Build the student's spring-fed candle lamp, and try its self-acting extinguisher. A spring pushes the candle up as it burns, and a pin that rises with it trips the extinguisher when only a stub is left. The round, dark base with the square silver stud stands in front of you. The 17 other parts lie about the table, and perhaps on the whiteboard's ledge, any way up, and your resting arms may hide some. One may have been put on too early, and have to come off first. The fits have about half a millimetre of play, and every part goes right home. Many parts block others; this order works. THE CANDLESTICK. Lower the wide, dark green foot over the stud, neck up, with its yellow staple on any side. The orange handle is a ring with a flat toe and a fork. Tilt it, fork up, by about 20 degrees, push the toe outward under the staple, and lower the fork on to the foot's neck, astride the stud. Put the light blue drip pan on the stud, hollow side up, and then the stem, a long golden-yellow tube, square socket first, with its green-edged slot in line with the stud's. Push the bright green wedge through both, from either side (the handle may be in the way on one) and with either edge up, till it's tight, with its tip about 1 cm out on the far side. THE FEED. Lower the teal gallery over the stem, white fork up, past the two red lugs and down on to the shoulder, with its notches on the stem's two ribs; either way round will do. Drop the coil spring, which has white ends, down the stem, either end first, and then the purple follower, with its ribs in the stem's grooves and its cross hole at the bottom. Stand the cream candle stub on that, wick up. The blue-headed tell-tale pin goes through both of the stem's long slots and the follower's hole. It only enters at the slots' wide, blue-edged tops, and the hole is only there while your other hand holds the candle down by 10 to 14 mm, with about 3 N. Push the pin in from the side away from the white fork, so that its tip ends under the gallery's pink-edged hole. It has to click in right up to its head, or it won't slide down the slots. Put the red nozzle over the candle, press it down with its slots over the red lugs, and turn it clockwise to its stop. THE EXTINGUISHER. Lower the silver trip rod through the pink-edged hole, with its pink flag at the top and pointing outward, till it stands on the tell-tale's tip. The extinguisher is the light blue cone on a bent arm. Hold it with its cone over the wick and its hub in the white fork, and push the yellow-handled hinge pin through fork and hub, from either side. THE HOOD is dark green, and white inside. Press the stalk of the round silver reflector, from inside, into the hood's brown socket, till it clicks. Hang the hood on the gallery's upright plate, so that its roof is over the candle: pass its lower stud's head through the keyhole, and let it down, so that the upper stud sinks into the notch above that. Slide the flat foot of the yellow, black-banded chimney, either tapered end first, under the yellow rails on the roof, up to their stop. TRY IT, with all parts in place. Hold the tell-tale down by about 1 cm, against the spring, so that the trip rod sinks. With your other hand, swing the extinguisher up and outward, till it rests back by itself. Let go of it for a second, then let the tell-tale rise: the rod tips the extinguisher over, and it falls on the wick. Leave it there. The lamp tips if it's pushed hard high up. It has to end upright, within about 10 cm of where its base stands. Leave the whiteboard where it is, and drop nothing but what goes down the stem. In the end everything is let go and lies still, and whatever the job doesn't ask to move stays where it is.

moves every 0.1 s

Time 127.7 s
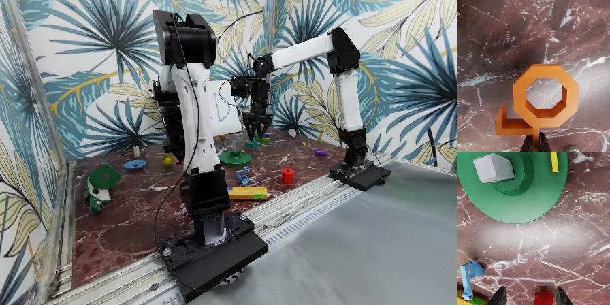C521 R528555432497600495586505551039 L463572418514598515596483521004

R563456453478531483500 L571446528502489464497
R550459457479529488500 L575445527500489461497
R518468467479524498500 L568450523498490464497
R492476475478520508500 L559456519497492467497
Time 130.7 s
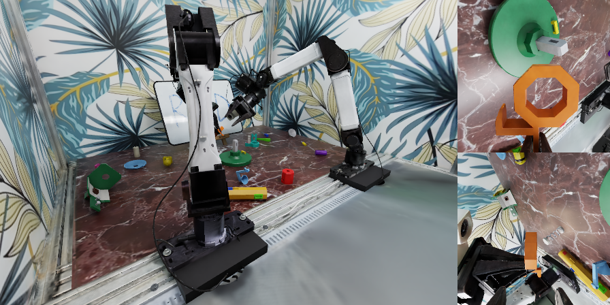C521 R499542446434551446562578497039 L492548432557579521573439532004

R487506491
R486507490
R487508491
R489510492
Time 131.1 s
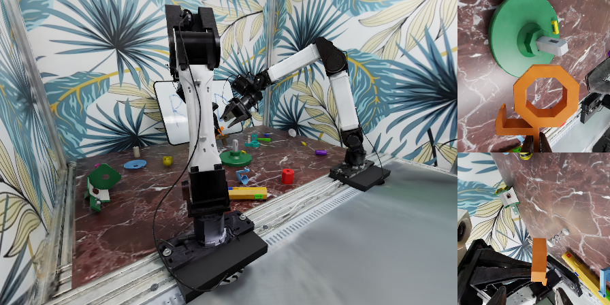C521 R495543442433549444560580498039 L492548432557579521573439532004

R492510495500503498500
R494510496501503498500
R495510496501503497500
R494511496501503497500
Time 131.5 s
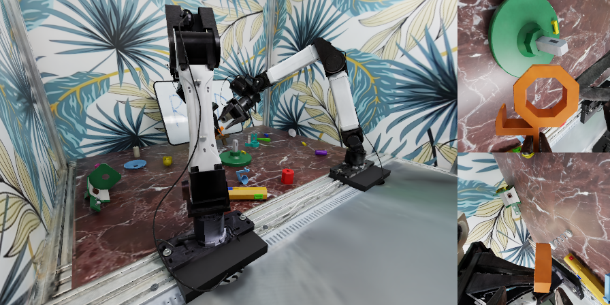C521 R493544441433549444559580498039 L492548432557579521573439532004

R495511496500503496500
R496512496500503496500
R498512496500503496500
R499511497500503496500
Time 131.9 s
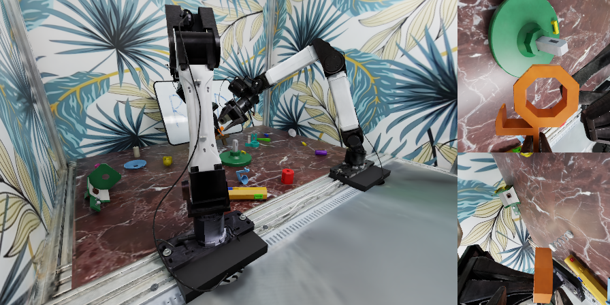C521 R492545439433549444560580498039 L492548432557579521573439532004

R500510499500503496500
R500508500500503496500
R500508501501503496500
R500508501501502496500
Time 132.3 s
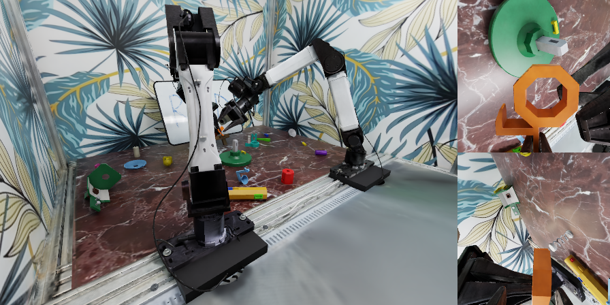C521 R492545439433549444560580498039 L492548432557579521573439532004

R500508500501502496500
R501507500500502497500
R501504500
R501502500
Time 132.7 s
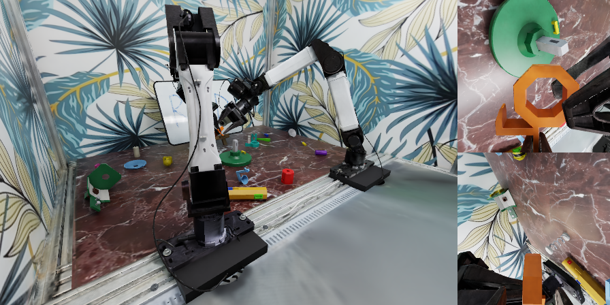C521 R492547439434551445562578497039 L492548432557579521573439532004

hold
hold
hold
R501499499500500500461
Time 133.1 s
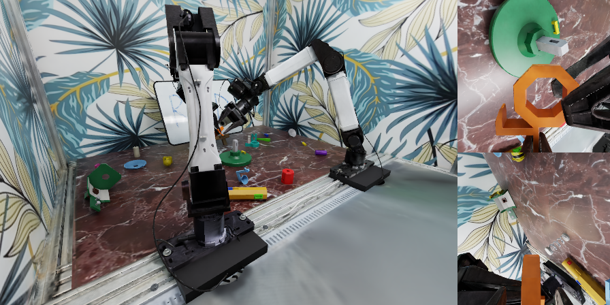C521 R492548439434551446563578497028 L492548432557579521573439532004

R501499499500500500461
R500498499500500500484
R500498500500500501489
R500498500500500501489
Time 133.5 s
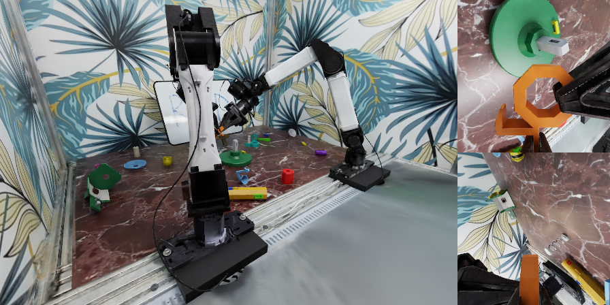C521 R492548439434552446563578497013 L492548432557579521573439532004

R500498500500500501488
R500498500
R500498500
R500497500
R500498500
R500498500
R500498500
R500498500
R500498500
R501498500
R501498500
R501498500
R500498500
R500498500
R500498500
R500498500
R500498500
R500498500
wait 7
L500500501500500500514
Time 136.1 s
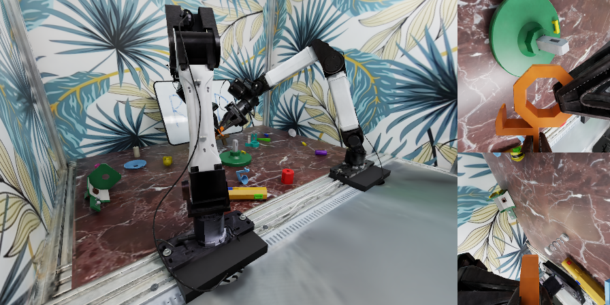C521 R492548439433551446563578497013 L492548431557579521573439532004

L500500501500500500512
L500500501500500500509
hold
hold
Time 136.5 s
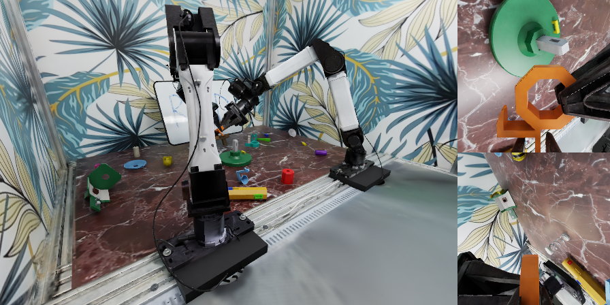C521 R492547439433551446562578497013 L492548431557579521573439532015

hold
L498497499
L496495498
L491488495
L488481493499501499500
R506498502499501497490 L484475492
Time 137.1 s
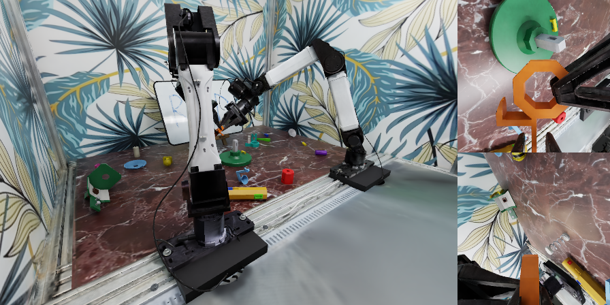C521 R492547439433551446563578497013 L490545431557579521573439532015

R512495504497503494490 L482474491
R527491509493508487490 L486483491499501499500
R539486513490513481490 L490490492
R553489521485521471490 L494501497501503502500
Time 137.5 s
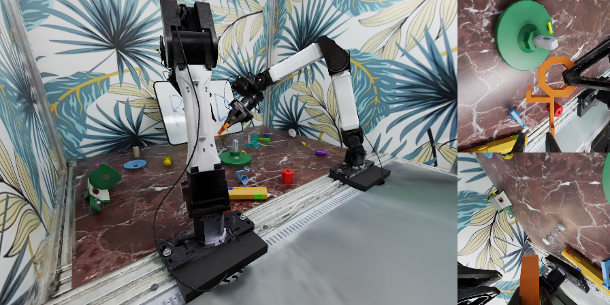C521 R497545439435554446569572490013 L486538430557579522573439531015

R563497525481526461490 L495508502504506505500
R561512529477531455490 L494520511511511512500
R555522531475534453490 L493530518517516519500
R540530532477532458490 L492536526524522527500
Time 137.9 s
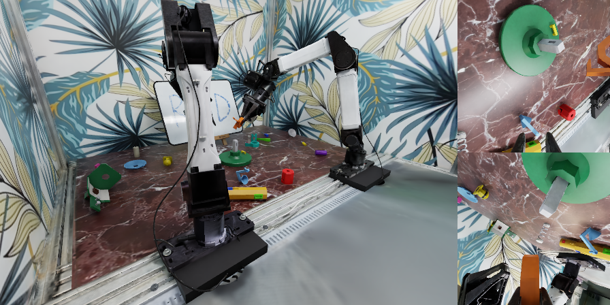C521 R514542451442567454580538454013 L486544431552582523581443518015

R527536532480530463490 L491535535530526533500
R513544528484523471490 L490531540534528537500
R507549522487517476490 L489527543535528539500
R505543513491511483490 L490522541535526539500
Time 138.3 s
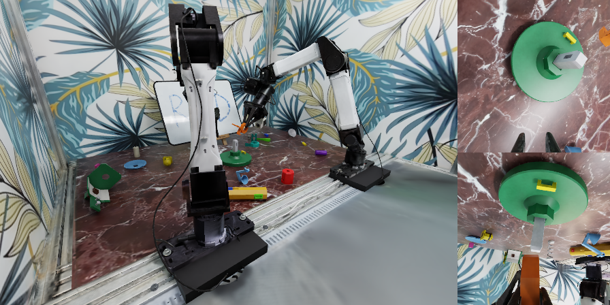C521 R516550459448573456574514434013 L488554437538587531592465485015

R505535508494507488490 L491517540534525539500
R506528504496504492490 L492511537534523540500
R507526502497503493490 L494506536534522540500
R508527501496502493490 L496499532534520541500
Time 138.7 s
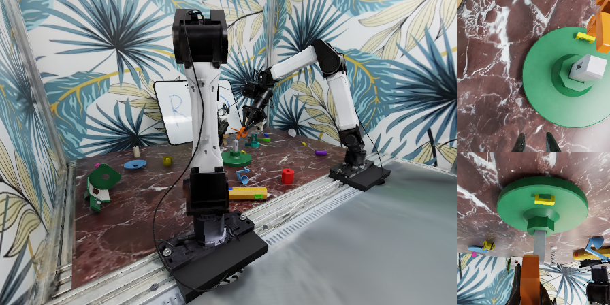C521 R516554461450575456572508431013 L491564443518585549587509452015

R510527500496502492490 L497493530535519541500
R509525500496502493490 L498487524534517541500
R509522500496502493490 L499484519534515541500
R509521500497501493490 L499484510529512537500
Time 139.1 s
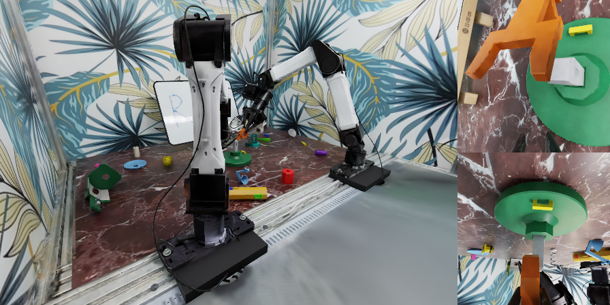C521 R516556461450575456572507431013 L495568444503574567564550441015

R509520500497501493490 L500485503525509532500
R509520500497501493490 L497487501518505524500
R508517500497501494490 L496490499513503518500
R506511499498501496490 L493489503510500511500
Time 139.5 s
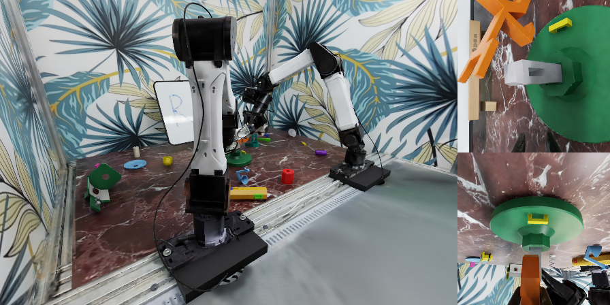C521 R517560461453576455571503430013 L497569441496566575544569442015

R503504499 L492490504508498507500
R502500498 L492490505507497504500
L493492504506497503500
L494494503505497502500
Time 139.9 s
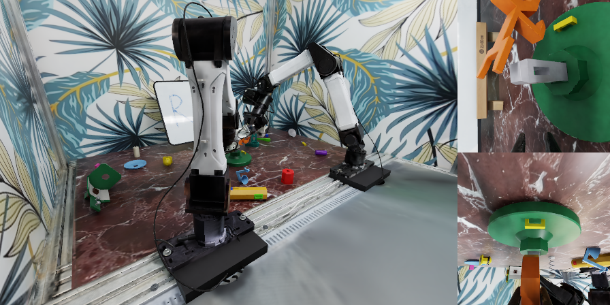C521 R518561461454576455571502430013 L497568442494563577542572444015

L495494502504497502500
L496495502504498502500
L497496502503499501500
L498498501
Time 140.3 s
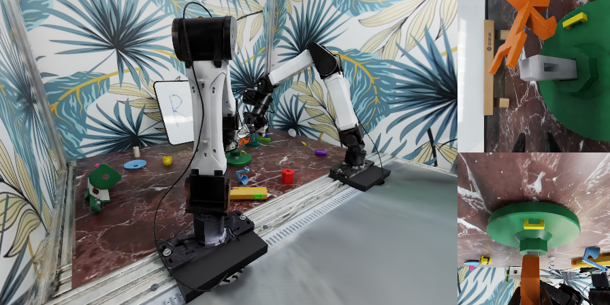C521 R518561461454576455571501429013 L496566442492561579542574448015

hold
hold
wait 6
R500501501
R501503501500501500490
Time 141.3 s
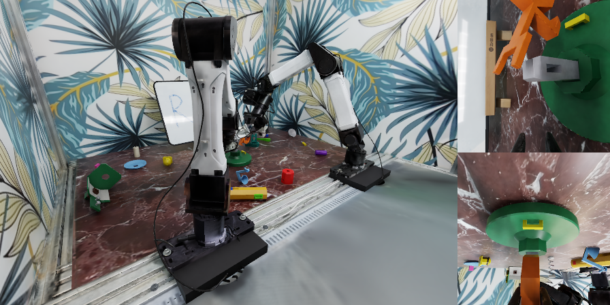C521 R518562461454576454571500429013 L496566442492560580542575448015

R501504501
R500504502
R497503503
R497503504
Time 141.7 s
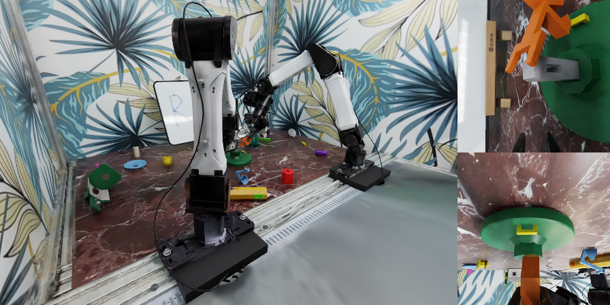C521 R519563460455576454571499429013 L496566442492560580542575448015

R496504504
R496505504
R496508505
R496512504
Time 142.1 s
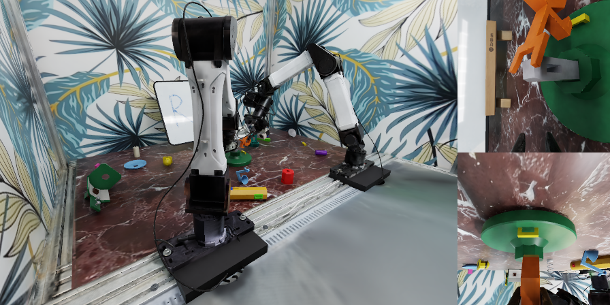C521 R519564460454576454570500429013 L496566442492560580542575448015

R497514504
R497516504
R497516504
R498518504
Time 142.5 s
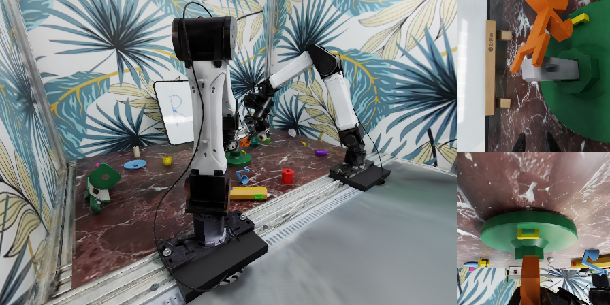C521 R519565460452575453570500429013 L496566442492560579542575448015

R498520504502500498490
R499522504503500497490
R499524503503500496490
R499522502502499497490
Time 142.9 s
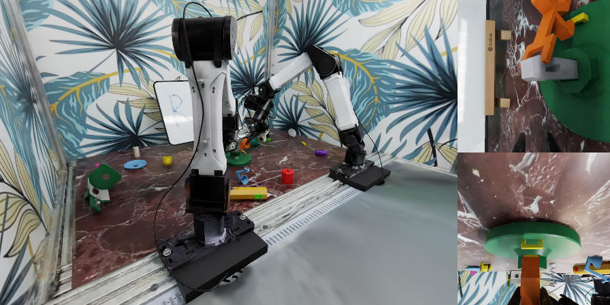C521 R519568461453576455570501428013 L495566442492560579542574448015

R498516501
R497512500
R497510500
R497510500
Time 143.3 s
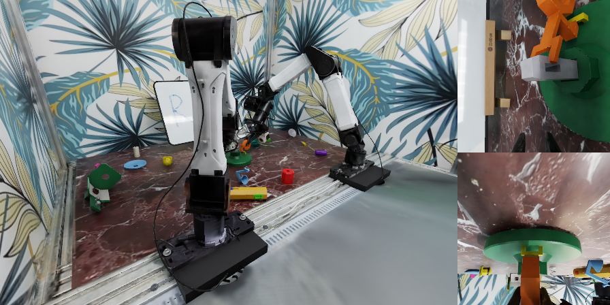C521 R519569461454577456570500428013 L495566442492560579542574448015

R498509500
R498505500
hold
hold
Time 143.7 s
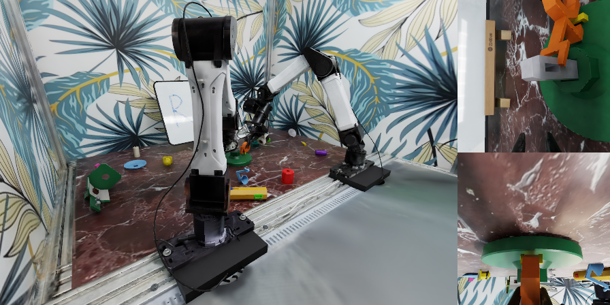C521 R519571461455577455570500429013 L495566442492560579542574448015

hold
R500501499502500499490
R500502499503499498490
R501502500504500496490
R502502500505500495490
R503501501507500493490
R503501502508500492490
R503500501510501489490
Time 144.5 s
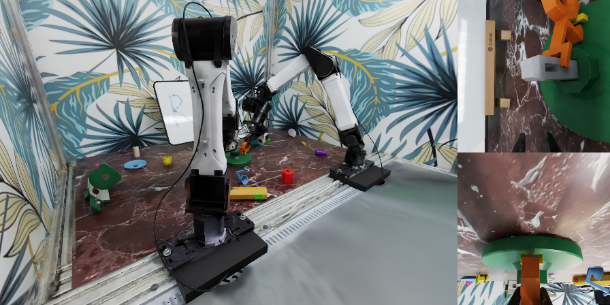C521 R519571461457580458571501429013 L495566442492560579542574448015

R503499501511501487490
R503498501513502486490
R504498501513502485490
R504497501513502485490
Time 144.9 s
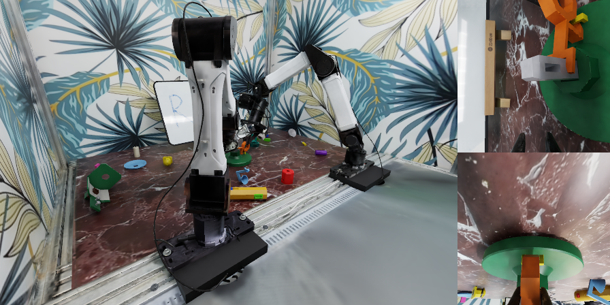C521 R518570461467588467572501430013 L495566442492560579542574448015

R504497500513503485490
R503497500513503485490
R502497499512503486490
R501497499509503489490
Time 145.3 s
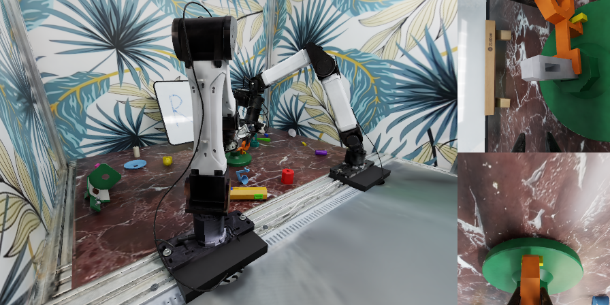C521 R518570461477595479572502431013 L495566442492560579542574448015

R501499500505503492490
R501499500502503495490
R501499501500503497490
R501499500500502498490
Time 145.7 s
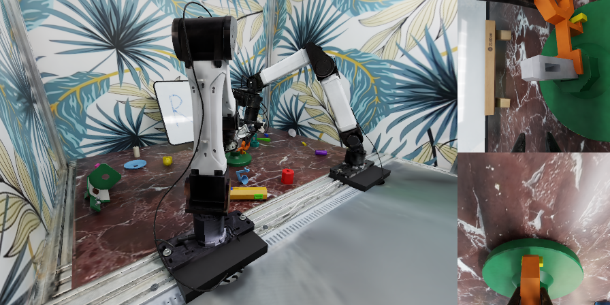C521 R518569460482597484572502430013 L495566442492560579542574448015

hold
hold
hold
hold
hold
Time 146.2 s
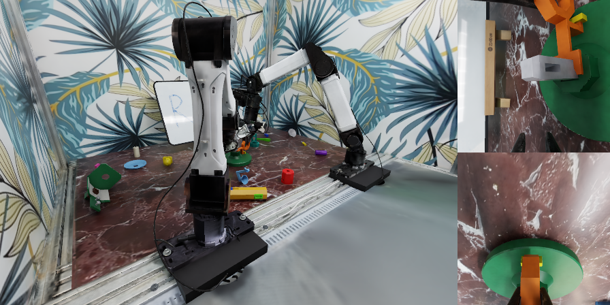C521 R518569460483597484571501429013 L495566442492560579542574448015

hold
hold
R500500500500500500514 L494498498498497498540
R500500500500500500512 L488496495497494496540
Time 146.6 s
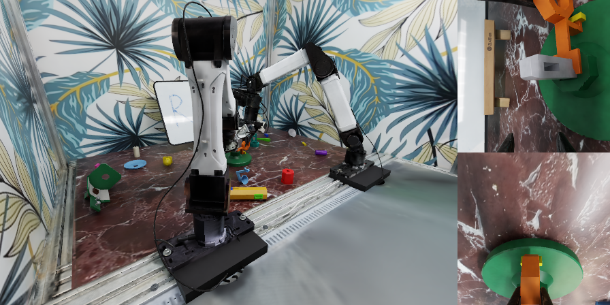C521 R518569460483597484571501429019 L495566442491561579542574447044

R501497501500500500510 L473491491495486489540
R502494501 L460486489493479484539
R503488502 L446485488492470477530
R504483503 L440486487492465472511
